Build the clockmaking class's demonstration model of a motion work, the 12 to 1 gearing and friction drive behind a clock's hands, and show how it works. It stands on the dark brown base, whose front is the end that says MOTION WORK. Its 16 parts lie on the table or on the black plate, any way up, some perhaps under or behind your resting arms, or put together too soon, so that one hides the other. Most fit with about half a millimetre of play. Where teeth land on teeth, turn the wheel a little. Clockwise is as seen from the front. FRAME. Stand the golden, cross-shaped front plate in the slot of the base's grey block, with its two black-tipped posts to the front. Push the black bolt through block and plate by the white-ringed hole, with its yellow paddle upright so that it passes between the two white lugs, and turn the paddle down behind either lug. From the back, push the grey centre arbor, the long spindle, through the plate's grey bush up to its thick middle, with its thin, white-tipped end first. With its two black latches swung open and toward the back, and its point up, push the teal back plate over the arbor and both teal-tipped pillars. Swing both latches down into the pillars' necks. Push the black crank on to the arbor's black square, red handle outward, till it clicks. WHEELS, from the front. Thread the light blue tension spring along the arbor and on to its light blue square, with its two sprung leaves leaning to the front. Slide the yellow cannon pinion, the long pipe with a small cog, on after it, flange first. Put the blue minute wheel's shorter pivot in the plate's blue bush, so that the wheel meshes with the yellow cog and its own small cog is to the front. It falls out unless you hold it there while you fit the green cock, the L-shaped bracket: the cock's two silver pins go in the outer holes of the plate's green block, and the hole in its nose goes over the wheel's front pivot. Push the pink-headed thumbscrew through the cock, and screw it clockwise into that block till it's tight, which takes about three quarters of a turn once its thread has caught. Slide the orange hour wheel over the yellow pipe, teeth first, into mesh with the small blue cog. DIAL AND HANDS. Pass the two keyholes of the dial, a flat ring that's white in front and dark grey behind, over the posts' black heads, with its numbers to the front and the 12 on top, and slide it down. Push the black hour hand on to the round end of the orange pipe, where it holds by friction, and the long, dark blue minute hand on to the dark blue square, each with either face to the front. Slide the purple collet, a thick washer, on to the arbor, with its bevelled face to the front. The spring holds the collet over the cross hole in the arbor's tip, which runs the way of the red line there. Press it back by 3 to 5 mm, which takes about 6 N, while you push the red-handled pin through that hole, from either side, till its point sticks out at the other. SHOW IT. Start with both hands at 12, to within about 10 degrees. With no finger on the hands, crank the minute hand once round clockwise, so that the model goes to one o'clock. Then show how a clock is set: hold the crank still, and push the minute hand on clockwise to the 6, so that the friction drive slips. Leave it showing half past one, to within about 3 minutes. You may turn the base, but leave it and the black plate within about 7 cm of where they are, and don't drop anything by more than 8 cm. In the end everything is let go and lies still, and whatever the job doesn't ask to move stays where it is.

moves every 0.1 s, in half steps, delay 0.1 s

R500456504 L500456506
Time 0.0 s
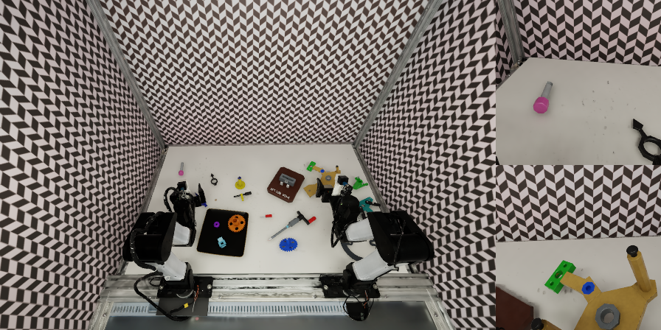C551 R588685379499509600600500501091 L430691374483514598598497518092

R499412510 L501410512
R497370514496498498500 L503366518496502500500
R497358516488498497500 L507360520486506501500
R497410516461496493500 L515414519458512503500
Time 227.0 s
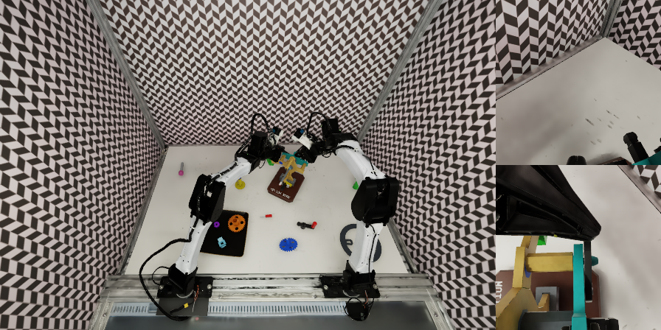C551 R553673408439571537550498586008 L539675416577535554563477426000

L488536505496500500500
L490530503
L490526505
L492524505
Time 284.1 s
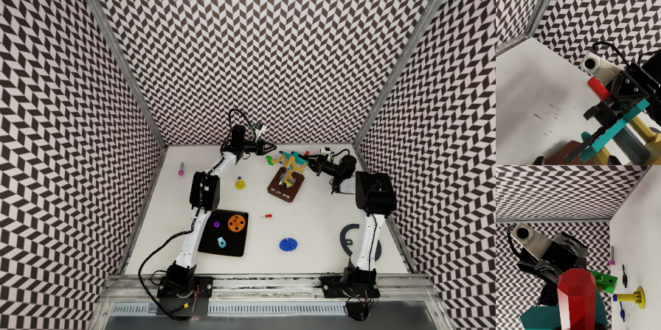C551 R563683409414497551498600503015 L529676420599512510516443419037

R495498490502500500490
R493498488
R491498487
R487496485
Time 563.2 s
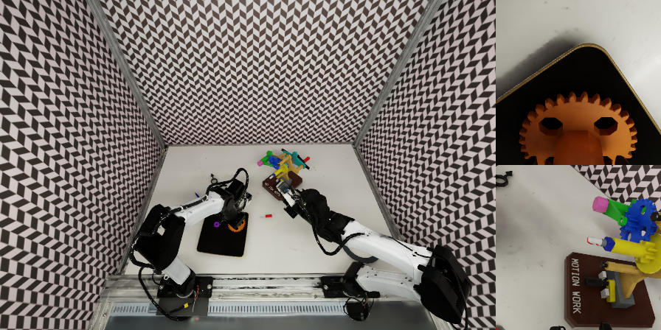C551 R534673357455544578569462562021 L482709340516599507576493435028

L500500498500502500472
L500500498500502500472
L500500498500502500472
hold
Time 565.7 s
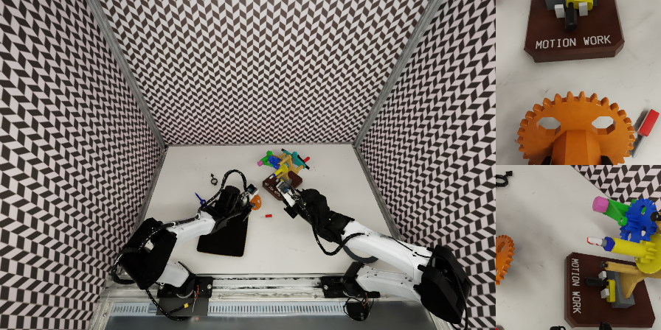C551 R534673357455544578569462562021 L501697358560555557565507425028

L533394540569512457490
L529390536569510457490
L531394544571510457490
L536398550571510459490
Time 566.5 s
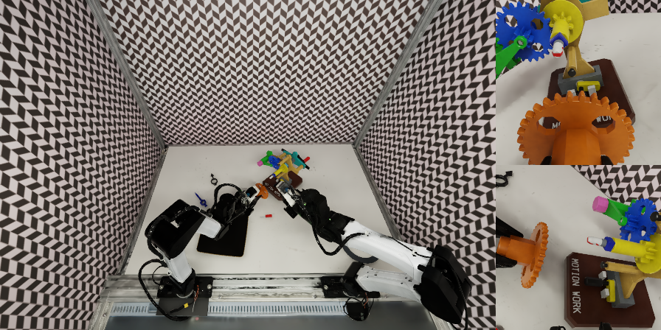C551 R534673357455544578569462562021 L508691366573518566563521425028

L526432532527502484490
L524442526523502486490
L522448525521502488490
L522448525519502489490
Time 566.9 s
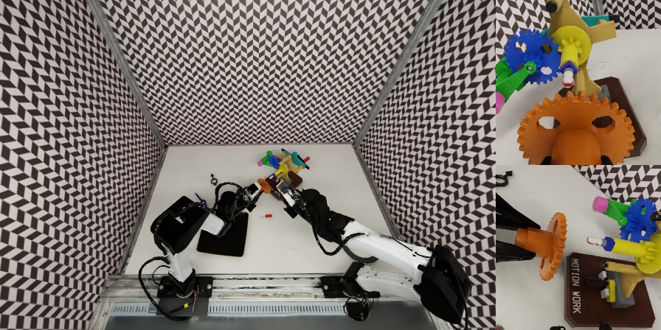C551 R534673357455544578569462562021 L511688370573511567564523426028

L522448525519502489490
L520448521519502489490
L515452517517502489490
L513452511517502489490
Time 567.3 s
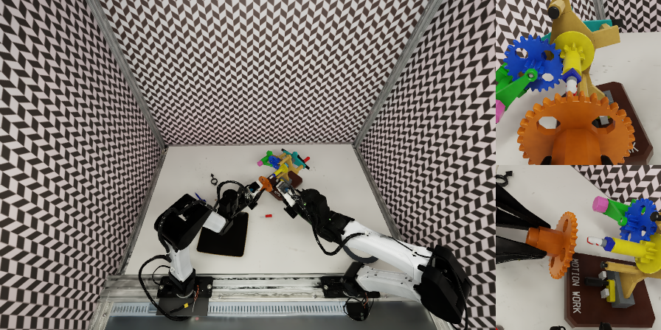C551 R534673357455544578569462562021 L512687372574510567564523427028

L511452511517500489490
L511452511517500489490
L511452511515500491490
L507458510513500491490
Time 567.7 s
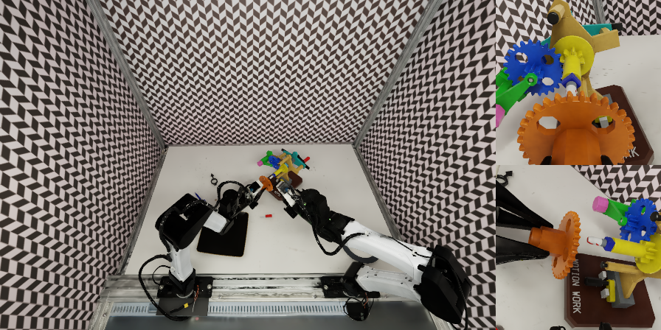C551 R534673357455544578569462562021 L513685373574507567564524427028

L504470506510500493490
L500484502506500498490
L500494500
hold
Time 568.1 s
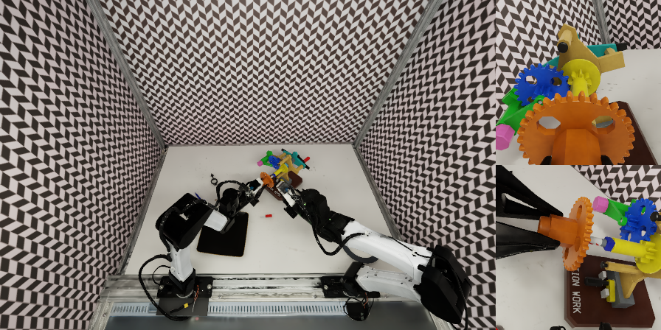C551 R534673357455544578569462562021 L514682374574502567565526428028

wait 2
L504500504
L509502507
L511504509
L513510509
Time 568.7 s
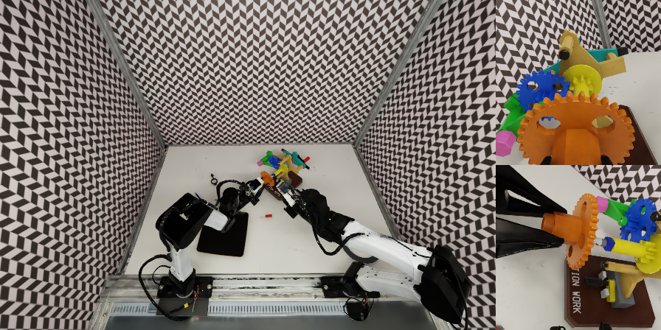C551 R534673357455544578569462562021 L515679374574500567565527429028

L513520509494500504490
L513522509494502506490
L513524511492500507490
L513526513492500507490
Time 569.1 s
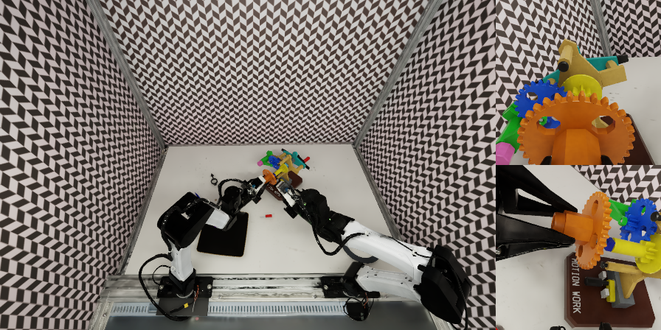C551 R534673357455544578569462562021 L516679375575499566564527428028

L517526515490500507490
L521524519490500507490
L523526520490500507490
L525530520491500509490
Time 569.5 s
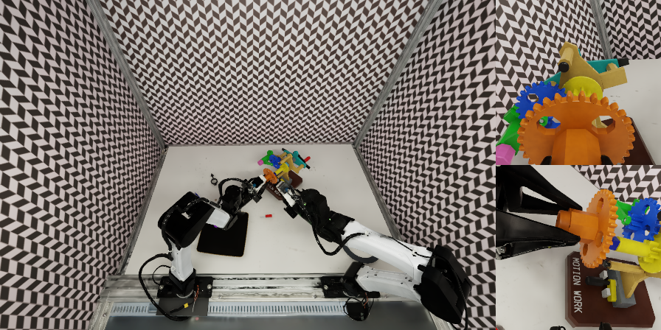C551 R534673357455544578569462562021 L517677376575497566564528429028

L519538515489500509490
L515546511487500511490
L511550507485500511490
L511550507485500511490
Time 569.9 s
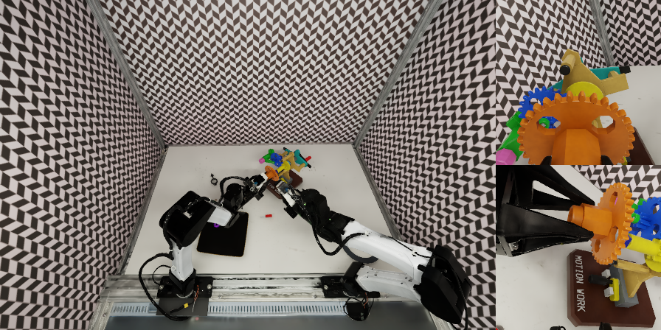C551 R534673357455544578569462562021 L519675377575495566564529429028

L511550507485500511490
L511550507485500511490
L511550507485500511490
L511550507485500511490
L511550507485500511490
L511550507485500511490
L511550507485500511490
L511550507485500511490
L511550507485500511490
L500500500500500500490
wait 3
L496502496
L492502495
L490502495
L485500493
L483496493
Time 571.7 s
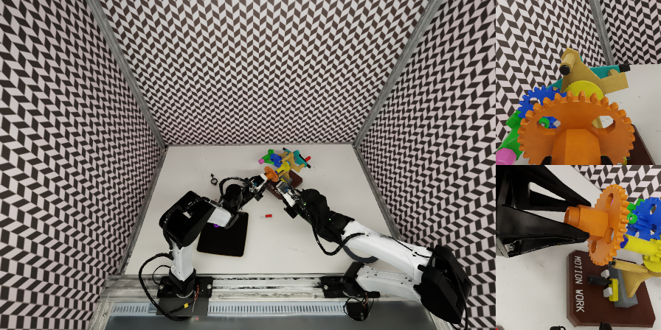C551 R534673357455544578569462562021 L518676377575495566564529429028

L485494493
L492490495
L496486498
L496484498
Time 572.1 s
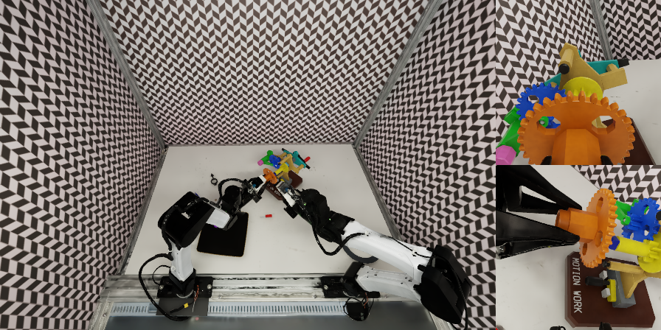C551 R534673357455544578569462562021 L517678376575497566564528429028

L496484500
L496484500
L498484500
L498484498
L496482500
L496484500
L496482500
L498484500
L496484500
L496482500
L500490502500498500490
L502496504498498500490
L505498508496498502490
L507502510
L509504511494498504490
L511508515492498505490
L515512517490498507490
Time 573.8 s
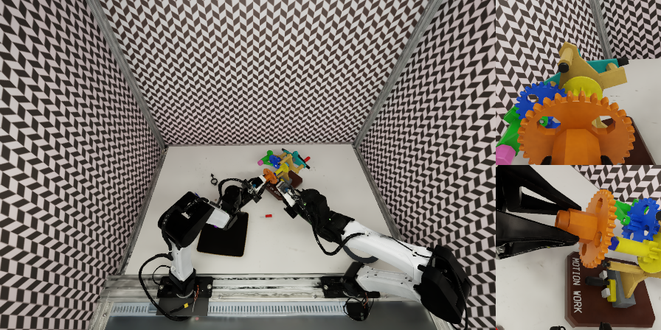C551 R534673357455544578569462562021 L517678376575497566564528428028

L517516517491498509490
L517524517487498509490
L517534515485498511490
L517540515483498511490
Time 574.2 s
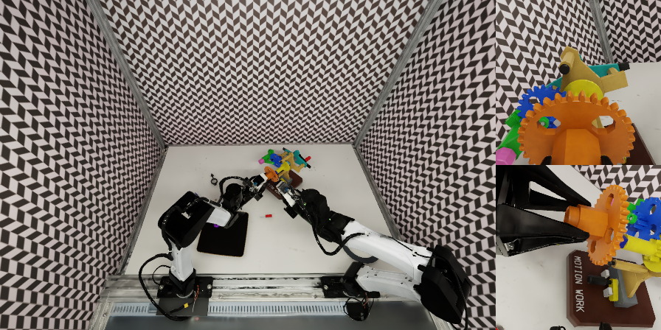C551 R534673357455544578569462562021 L518675377575496566564529429028

L517544515483498513490
L515548513483498513490
L513552509481498513490
L511554507481498513490
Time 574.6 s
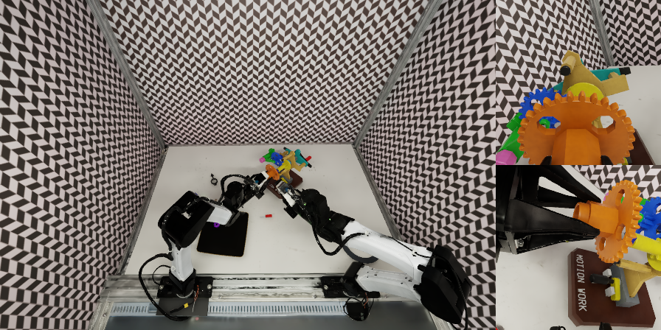C551 R534673357455544578569462562021 L519674378575496566564529429028

L509556507481498513490
L509556507481498513490
L509556507481498513490
L509556507481498513490
L509556507481498513490
L509556507481498513490
L509556507481498513490
L509556507481498513490
L509556507481498513490
L511556507481498513490
L500500500500500500490
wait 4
L496502496
L492502495
L490502495
L485500493
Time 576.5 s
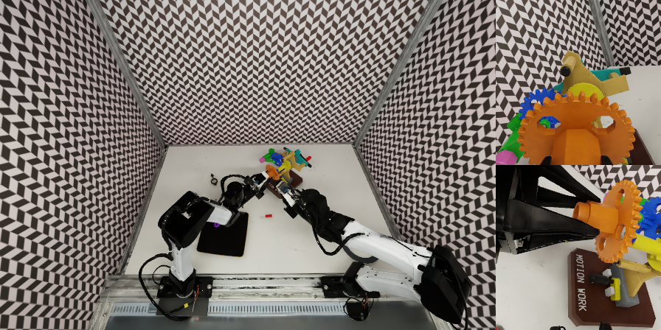C551 R534673357455544578569462562021 L519674378575496566564529429028

L483498491
L485494493
L492492495
L496486498
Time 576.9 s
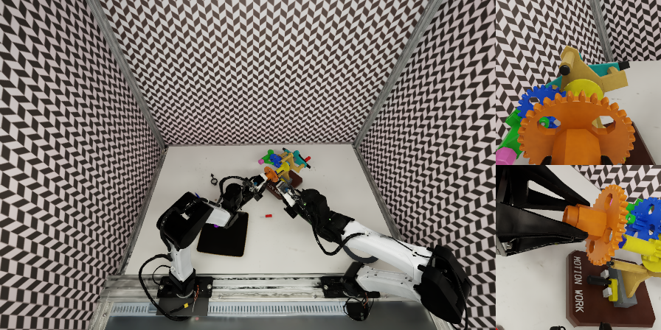C551 R534673357455544578569462562021 L518676377575498566564529429028

L496486498
L496486498
L496486498
L496486498
L496486498
L496484498
L496486498
L496486498
L496486498
L496486498
L496486498
L496488498
L494492496502498498490
L494496496500498498490
L494498496
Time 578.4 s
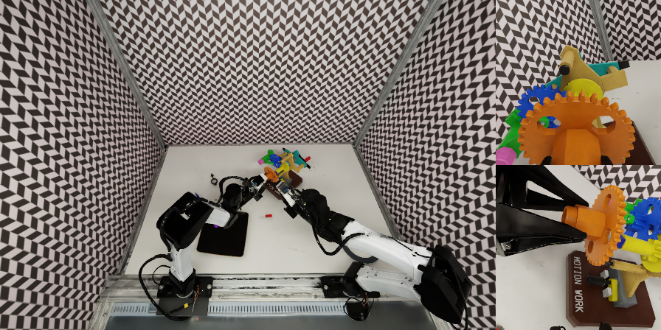C551 R534673357455544578569462562021 L517677376575498566564528428028

L492496499500500498490
L492498499
L494500496498500500490
L496502496
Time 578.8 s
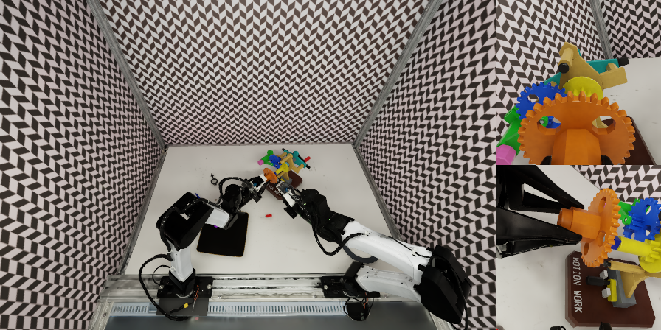C551 R534673357455544578569462562021 L517677376575499566564528428028

L494502496
L492504497496498500490
L492506497
L492504497
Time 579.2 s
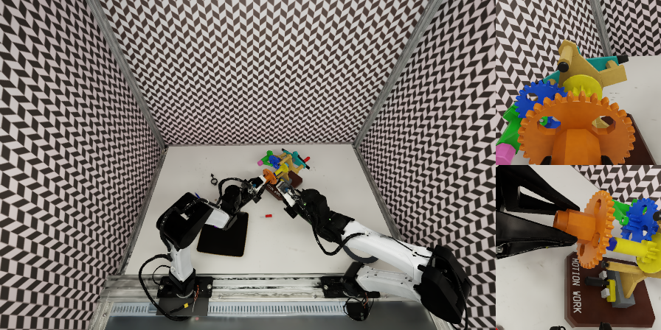C551 R534673357455544578569462562021 L516678375575500566564528428028

L490504497
L489506493496500500490
L487508491
L487508489
L485510487494498500490
L485508485
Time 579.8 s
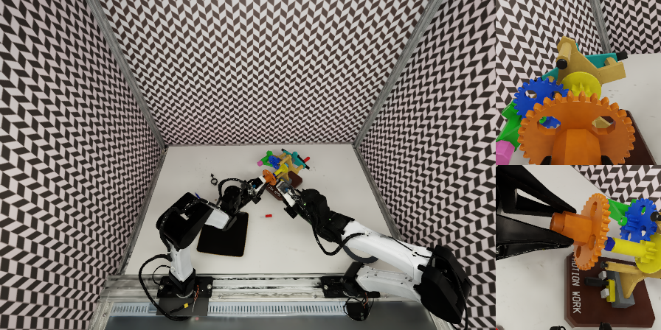C551 R534673357455544578569462562021 L516679375575500566564528428028

L483504485
L483504485
L485504487
L485504487
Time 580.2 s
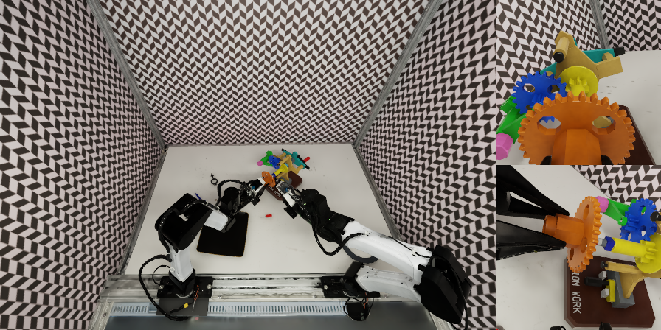C551 R534673357455544578569462562021 L515680373575502566563528428029

L485504489
L485506487
L487508487
L487512489496500498490
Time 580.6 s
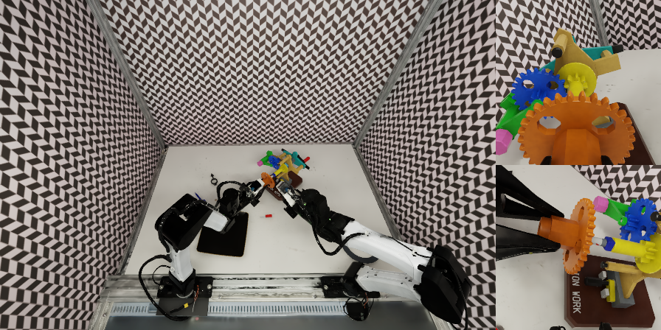C551 R534673357455544578569462562021 L514681373575502566563528428029

L489512491
L489512493
L489512493
L489514493494498500490
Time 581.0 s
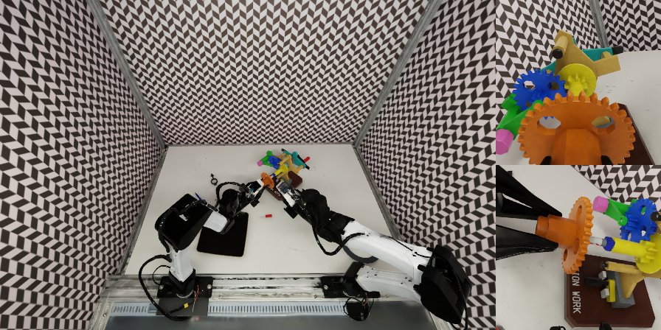C551 R534673357455544578569462562021 L514681372575501566564528428029

L489514493494498500490
L489514493494500500490
L492510495
L494502498
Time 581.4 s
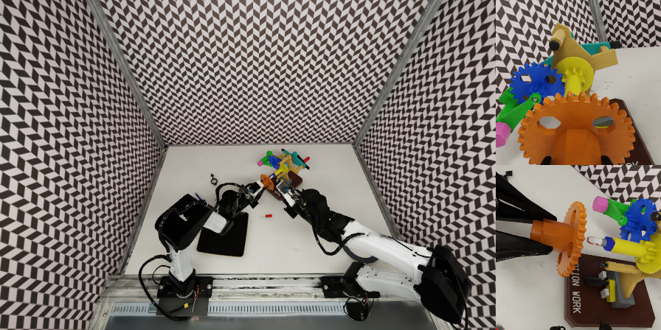C551 R534673357455544578569462562021 L513682371575502566563527428029

L496498500
L496496502
L498496500
L500496500
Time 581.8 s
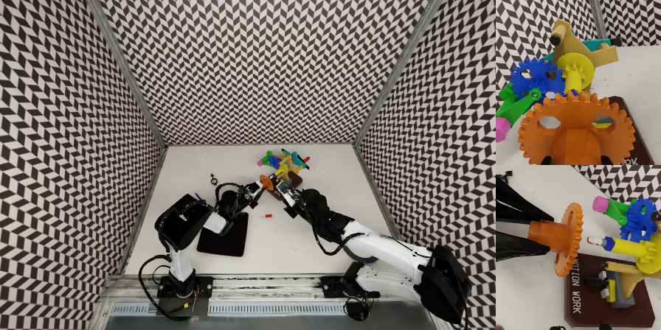C551 R534673357455544578569462562021 L513683371574503567564526428029

L500496498
hold
hold
hold
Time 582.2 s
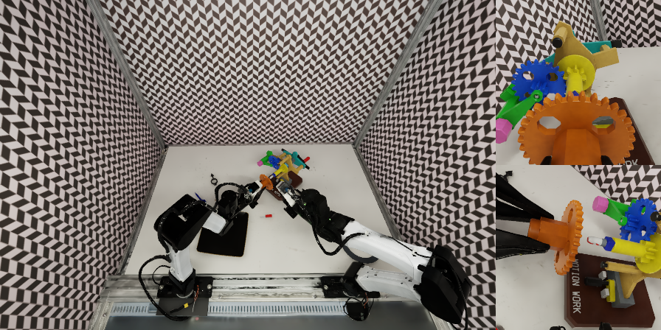C551 R534673357455544578569462562021 L513682371575502566564526427029

hold
L500500500
L500498500
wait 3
L500504502
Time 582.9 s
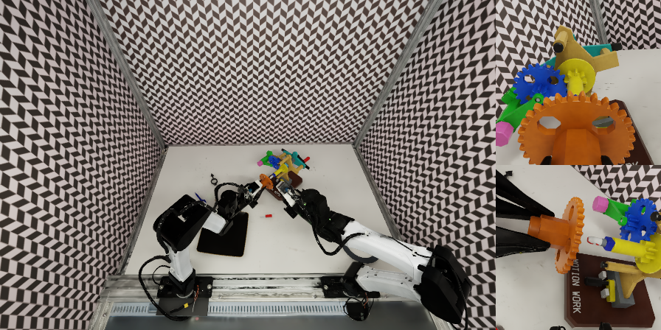C551 R534673357455544578569462562021 L512681371575502566564526428029

L500504502
L500506502
L500504502
L500504500
L500504500
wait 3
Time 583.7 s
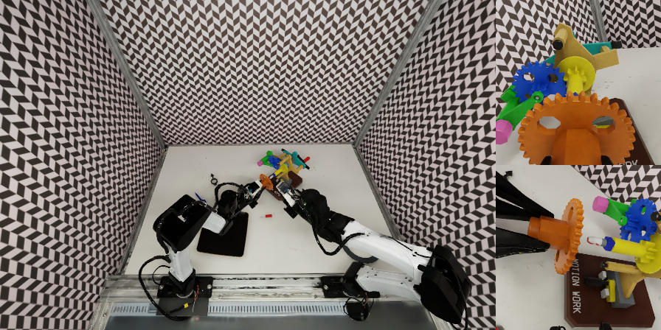C551 R534673357455544578569462562021 L512682371575503566564526427029

hold
L502500502
L506500504
L509500507
L511500507
L513498509
L515500511
L515502511
L515504511
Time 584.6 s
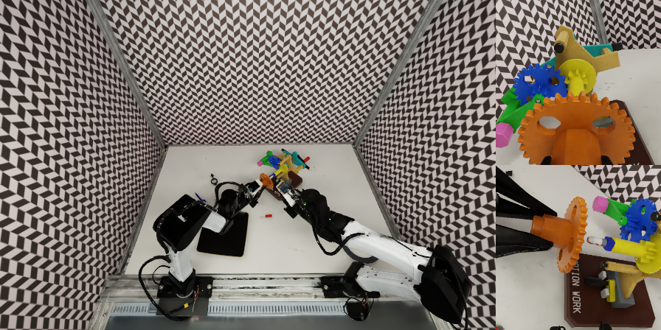C551 R534673357455544578569462562021 L513681372575502566564526428029

L517508511
L517510511
L515512511
L511512507
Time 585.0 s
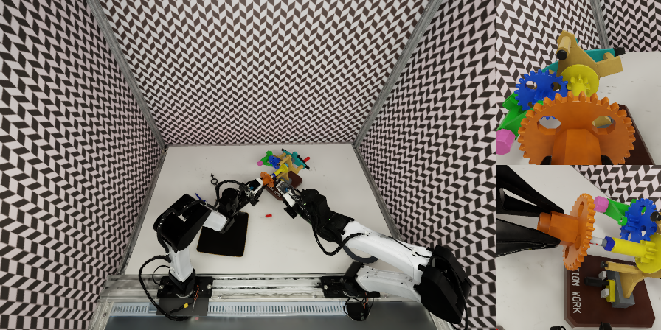C551 R534673357455544578569462562021 L514680373575501566564526428029

L510514505
L510512505
L510512505
L508510503
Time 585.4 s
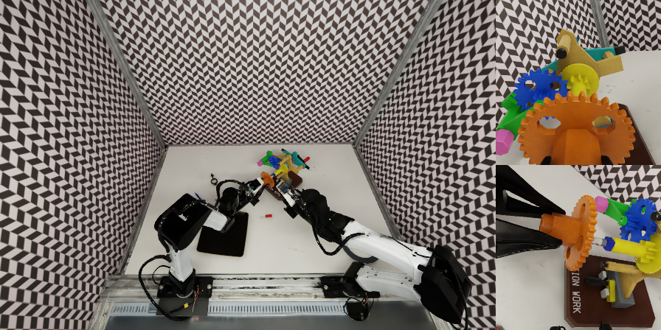C551 R534673357455544578569462562021 L514681374575502566564526427029

L506504502
hold
hold
hold
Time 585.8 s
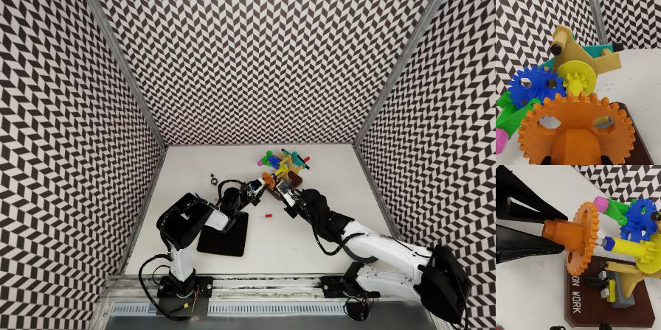C551 R534673357455544578569462562021 L515682374575502566564526427029

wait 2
L502502502
L502502504
L504502504
L504500504
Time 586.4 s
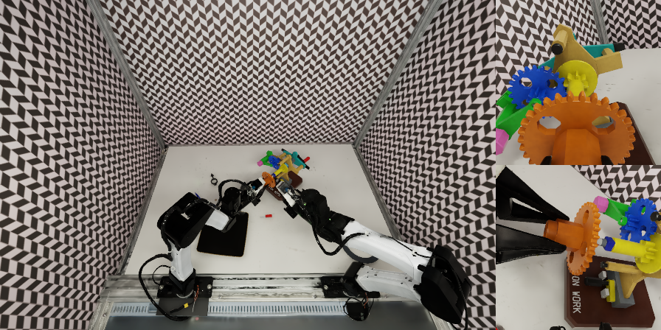C551 R534673357455544578569462562021 L515682374575503566564526427029

L504498504
L504498504
L504500504
L504502504
